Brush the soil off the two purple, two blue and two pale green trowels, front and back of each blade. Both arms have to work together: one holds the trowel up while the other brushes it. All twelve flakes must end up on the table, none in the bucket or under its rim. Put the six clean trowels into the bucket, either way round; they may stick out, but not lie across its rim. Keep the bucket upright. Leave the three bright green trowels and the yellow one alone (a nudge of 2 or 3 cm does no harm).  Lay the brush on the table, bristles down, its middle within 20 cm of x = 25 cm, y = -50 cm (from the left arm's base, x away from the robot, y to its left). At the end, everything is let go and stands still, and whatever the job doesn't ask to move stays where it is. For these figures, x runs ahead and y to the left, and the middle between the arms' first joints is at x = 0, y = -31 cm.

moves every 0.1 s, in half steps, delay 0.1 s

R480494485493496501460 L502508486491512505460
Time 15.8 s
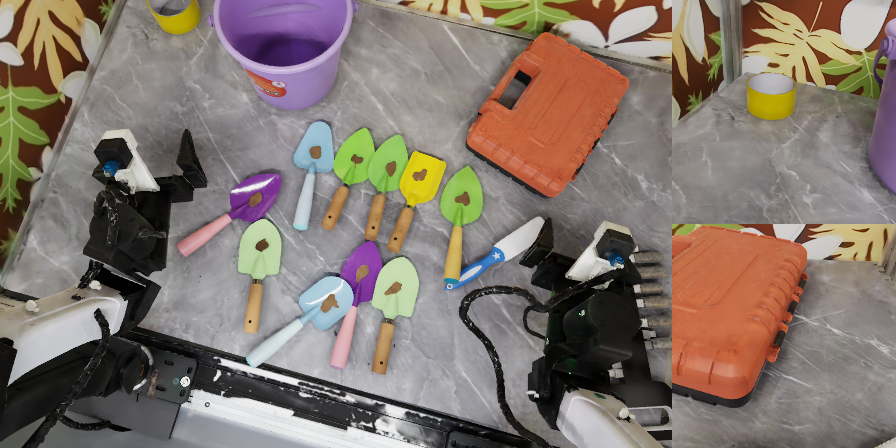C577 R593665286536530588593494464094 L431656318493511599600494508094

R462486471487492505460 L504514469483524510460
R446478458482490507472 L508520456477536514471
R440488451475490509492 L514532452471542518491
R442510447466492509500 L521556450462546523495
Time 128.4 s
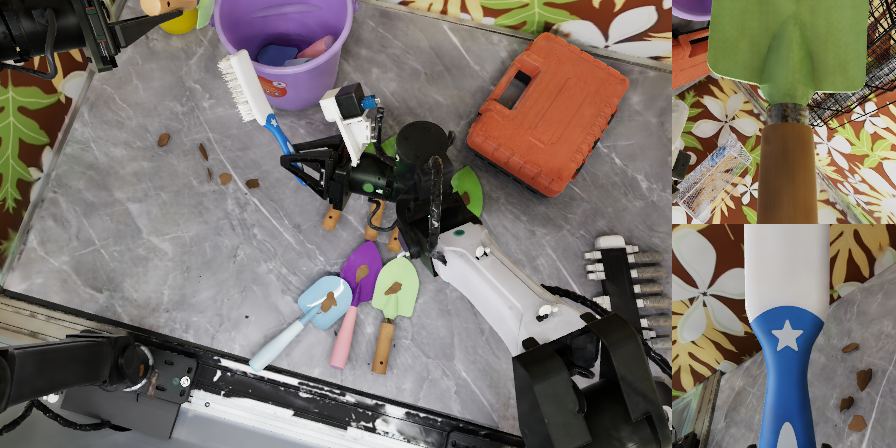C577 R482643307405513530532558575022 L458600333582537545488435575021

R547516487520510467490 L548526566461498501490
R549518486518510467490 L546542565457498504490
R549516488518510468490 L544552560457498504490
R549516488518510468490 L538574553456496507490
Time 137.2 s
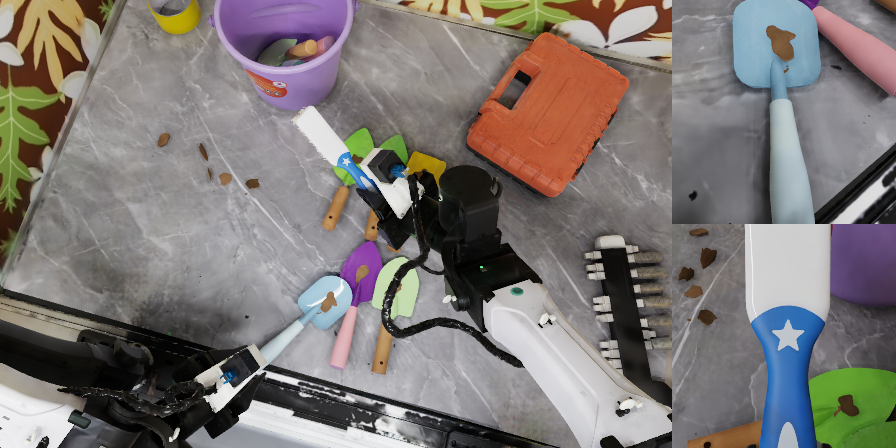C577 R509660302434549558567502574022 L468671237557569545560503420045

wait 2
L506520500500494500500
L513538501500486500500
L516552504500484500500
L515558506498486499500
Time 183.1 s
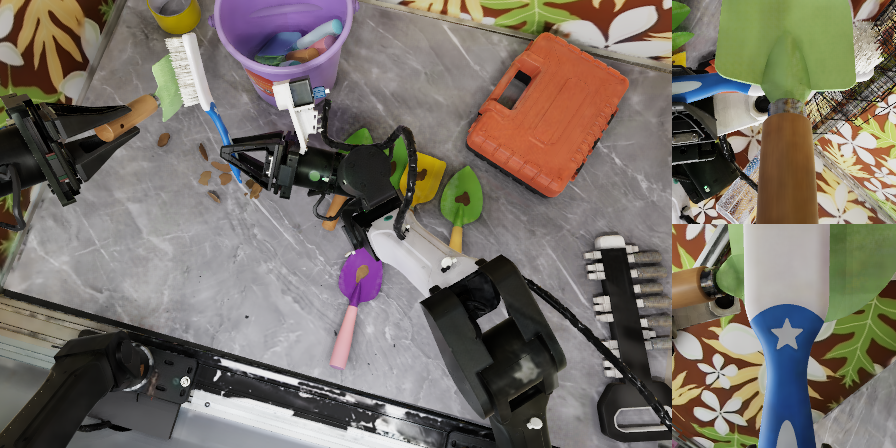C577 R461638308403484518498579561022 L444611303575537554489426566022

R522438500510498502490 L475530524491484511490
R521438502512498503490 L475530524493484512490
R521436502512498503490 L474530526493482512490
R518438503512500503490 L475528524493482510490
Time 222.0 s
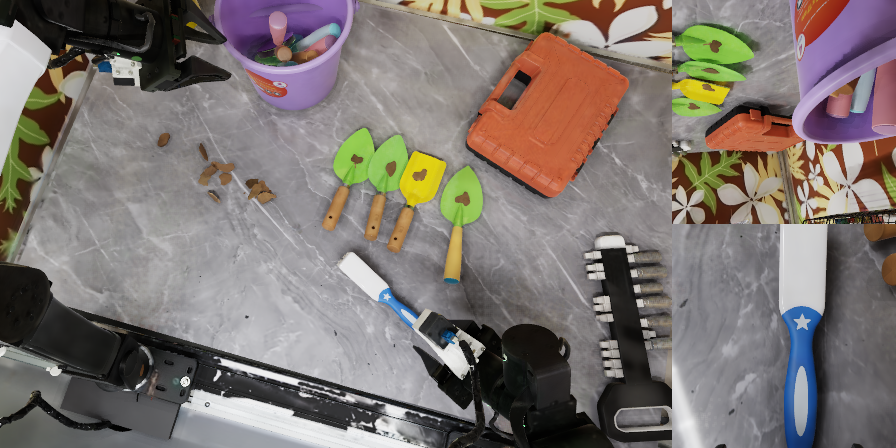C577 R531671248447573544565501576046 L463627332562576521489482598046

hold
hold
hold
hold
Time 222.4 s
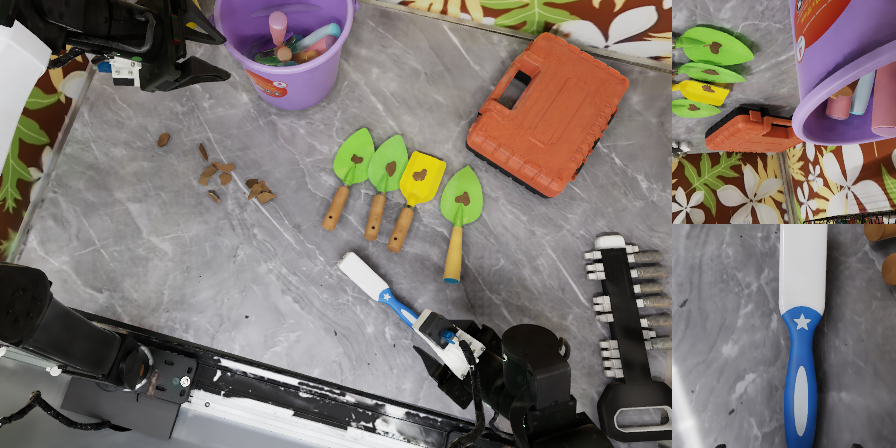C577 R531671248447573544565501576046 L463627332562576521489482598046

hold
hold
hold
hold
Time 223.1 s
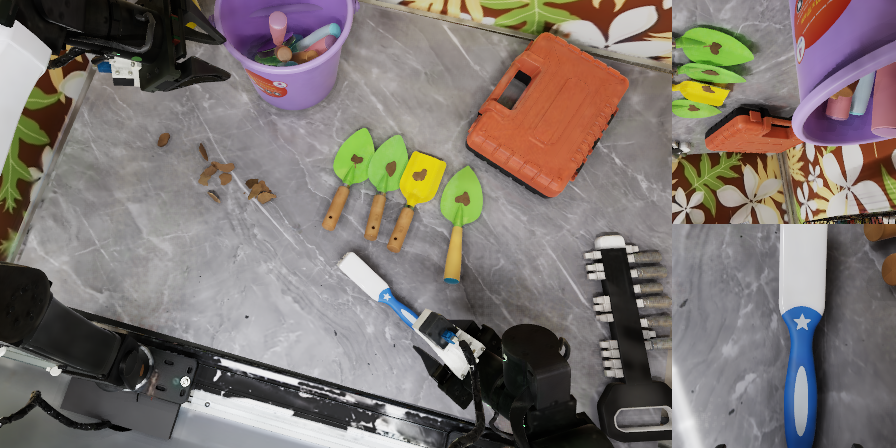C577 R531671248447573544565501576046 L463627332562576521489482598046

done
